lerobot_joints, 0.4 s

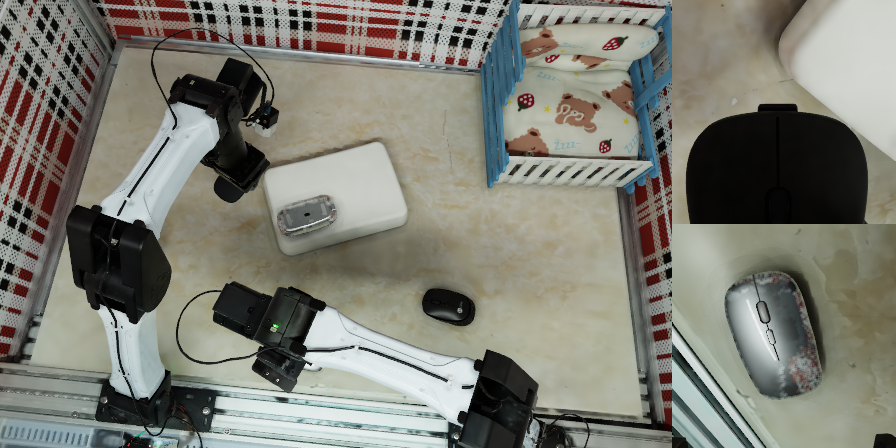R joints 73 115 100 -75 0 8, 115 66 108, 0 1 -100, 90 -43 0, 80. L joints -14 121 110 -78 0 16, 404 207 112, 2 0 -100, -49 -87 -1, 55. Camera 36 7 919, 34 2 -94, 10 -100 2
{"right_j1.pos": 73.3, "right_j2.pos": 115.1, "right_j3.pos": 100.4, "right_j4.pos": -74.9, "right_j5.pos": 0.2, "right_j6.pos": 7.6, "right_grip.pos": 93, "left_j1.pos": -13.5, "left_j2.pos": 121.1, "left_j3.pos": 110.3, "left_j4.pos": -77.9, "left_j5.pos": 0.0, "left_j6.pos": 15.9, "left_grip.pos": 64}

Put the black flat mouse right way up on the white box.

{"right_j1.pos": 73.3, "right_j2.pos": 115.1, "right_j3.pos": 100.4, "right_j4.pos": -74.9, "right_j5.pos": 0.2, "right_j6.pos": 7.6, "right_grip.pos": 92, "left_j1.pos": -22.3, "left_j2.pos": 138.3, "left_j3.pos": 136.4, "left_j4.pos": -84.5, "left_j5.pos": 0.0, "left_j6.pos": 43.6, "left_grip.pos": 16}
